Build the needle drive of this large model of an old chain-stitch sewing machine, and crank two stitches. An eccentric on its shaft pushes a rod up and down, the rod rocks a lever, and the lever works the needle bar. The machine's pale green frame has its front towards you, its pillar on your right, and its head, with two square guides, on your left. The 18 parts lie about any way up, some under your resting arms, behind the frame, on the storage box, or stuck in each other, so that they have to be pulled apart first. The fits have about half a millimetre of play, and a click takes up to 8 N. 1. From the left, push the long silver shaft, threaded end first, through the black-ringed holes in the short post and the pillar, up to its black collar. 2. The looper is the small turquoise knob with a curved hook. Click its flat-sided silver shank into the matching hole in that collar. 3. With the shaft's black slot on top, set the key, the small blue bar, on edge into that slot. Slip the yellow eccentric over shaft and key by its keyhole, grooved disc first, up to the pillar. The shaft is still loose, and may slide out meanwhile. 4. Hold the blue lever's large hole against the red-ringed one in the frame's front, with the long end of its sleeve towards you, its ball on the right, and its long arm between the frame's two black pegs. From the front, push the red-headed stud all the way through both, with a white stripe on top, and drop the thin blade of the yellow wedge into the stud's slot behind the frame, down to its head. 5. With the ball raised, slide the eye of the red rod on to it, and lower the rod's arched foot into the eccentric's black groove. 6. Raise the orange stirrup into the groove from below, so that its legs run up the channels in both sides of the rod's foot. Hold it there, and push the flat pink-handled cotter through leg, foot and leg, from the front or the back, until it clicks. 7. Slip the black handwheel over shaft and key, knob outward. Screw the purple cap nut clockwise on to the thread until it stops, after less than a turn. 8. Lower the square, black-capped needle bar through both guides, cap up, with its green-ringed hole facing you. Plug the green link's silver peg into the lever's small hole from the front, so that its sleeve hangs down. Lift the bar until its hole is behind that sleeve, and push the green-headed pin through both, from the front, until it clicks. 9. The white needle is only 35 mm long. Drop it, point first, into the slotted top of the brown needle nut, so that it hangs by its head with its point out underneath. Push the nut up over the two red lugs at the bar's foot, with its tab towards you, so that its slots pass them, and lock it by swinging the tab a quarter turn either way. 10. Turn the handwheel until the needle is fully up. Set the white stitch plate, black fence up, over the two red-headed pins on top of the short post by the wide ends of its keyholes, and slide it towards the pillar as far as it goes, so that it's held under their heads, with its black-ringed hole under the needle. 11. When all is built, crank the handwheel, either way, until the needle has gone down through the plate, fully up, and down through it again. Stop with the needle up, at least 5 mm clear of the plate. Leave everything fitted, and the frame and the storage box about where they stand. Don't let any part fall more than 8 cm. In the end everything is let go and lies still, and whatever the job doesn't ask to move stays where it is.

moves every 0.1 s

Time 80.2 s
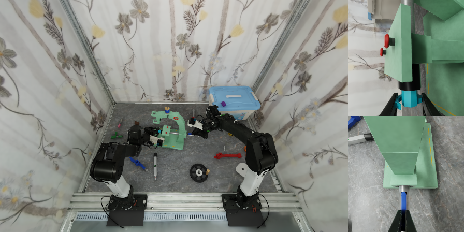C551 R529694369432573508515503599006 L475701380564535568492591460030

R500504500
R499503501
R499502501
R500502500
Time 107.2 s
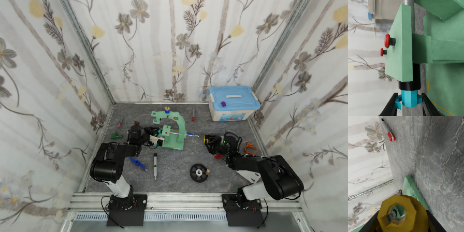C551 R551704365445541573503588452053 L475701380564535568492591460030

R492480499511497509490
R491480499511497509490
R490480501511497508490
R489478502511497508490
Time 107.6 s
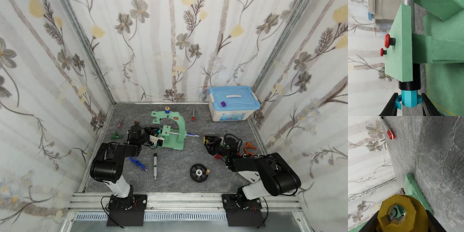C551 R550705365443538573499588453053 L475701380564535568492591460030

R486477502511497508490
R485478502510497507490
R488479502510498506490
R489479503510499505490
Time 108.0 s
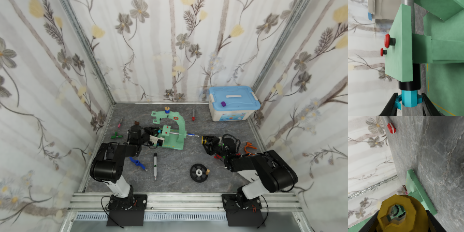C551 R547705365441535572497589454053 L475701380564535568492591460030

R489479503510499504490
R488479504510499504490
R488478505509499504490
R490478506509500504490
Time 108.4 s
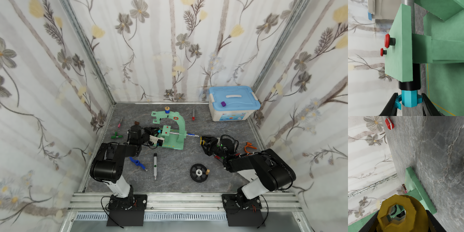C551 R545706364440535572497589454053 L475701380564535568492591460030

R492476507510500504490
R494476508510500504490
R495476508510500504490
R495475507510500504490
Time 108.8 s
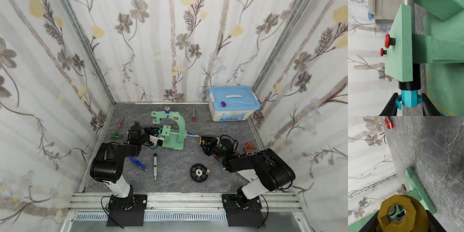C551 R544706364440536572497589454053 L475701380564535568492591460030

R495475507510499504490
R495477506510499504490
R496480505508499504490
R497485503506499503490
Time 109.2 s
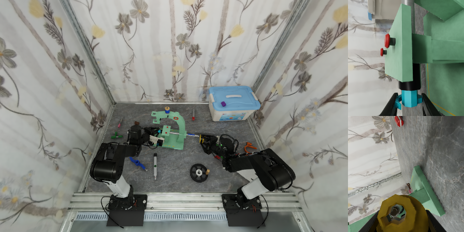C551 R543701366440530574495591459053 L475701380564535568492591460030

R498491501504499502490
R499495500
R499498499
hold
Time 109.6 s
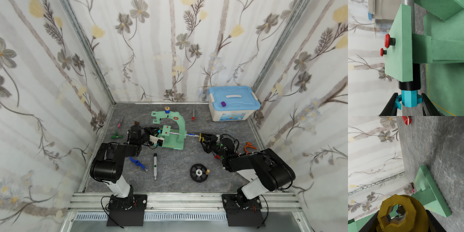C551 R543699366439526575493592462053 L475701380564535568492591460030

R500502499
R500502499
R500502499
R500502499
R500502499
R501502499
R501502499
R501502499
R499503499501500499490
R498503498504499498490
R498503498504499498490
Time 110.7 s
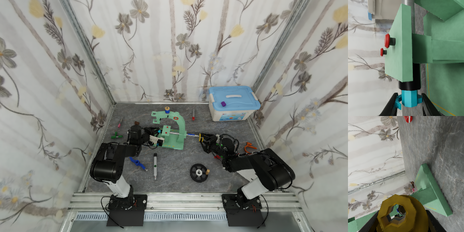C551 R542699366438525575493593464053 L475701380564535568492591460030

R499504499503500498490
R501505498
R501505498
R501505498
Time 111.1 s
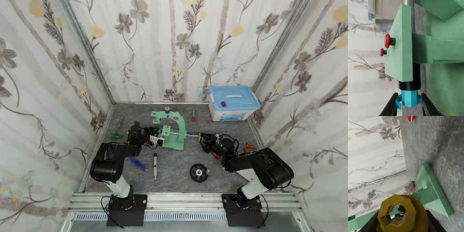C551 R542698366438524575493593465053 L475701380564535568492591460030

R501506498
R501506498
R501504499
R502501500
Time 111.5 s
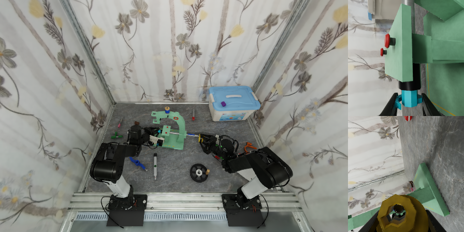C551 R542700365438524574495594465053 L475701380564535568492591460030

R501500501
hold
hold
hold
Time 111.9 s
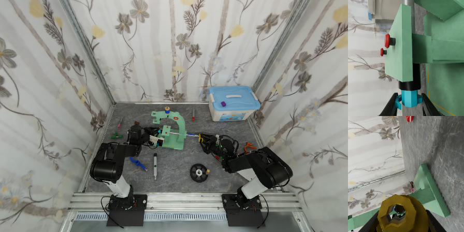C551 R542700366438524575495594466053 L475701380564535568492591460030

hold
R499501501
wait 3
R499498501
R499499501
R499499501
R499499501
R499498501
R499498501
R500498501
R500498501
R500498501
R500498501
R500498501
R498498502
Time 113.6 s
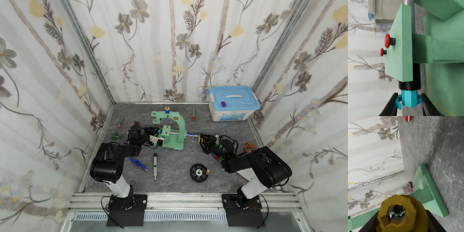C551 R542700366438525575495594465053 L475701380564535568492591460030

R496499502
R496499501
R498501500
hold
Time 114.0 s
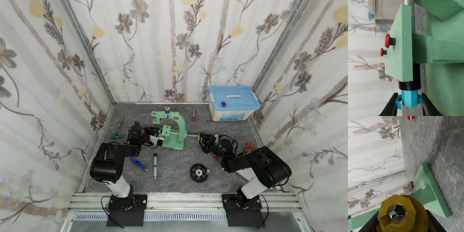C551 R541700366438524575495594466053 L475701380564535568492591460030

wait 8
R498501500
R496501500
R496500500
R497499500
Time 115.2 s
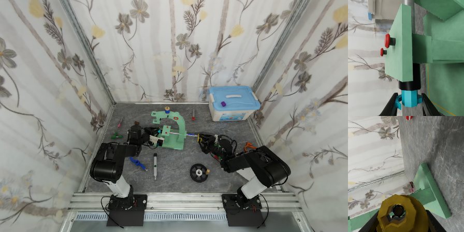C551 R540700366438524575495594465053 L475701380564535568492591460030

hold
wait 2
R493500501
R488499501500499500490
R489500501
